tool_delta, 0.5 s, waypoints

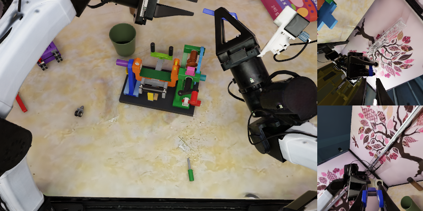R 113 368 340, -45 -43 78, 36 71 60, 24. L 49 361 360, 96 28 -8, 26 -69 68, 19. Camera 712, -1 91 41, 100 1 0

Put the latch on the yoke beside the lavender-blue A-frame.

R501499500500500500476 L494499487501499501499
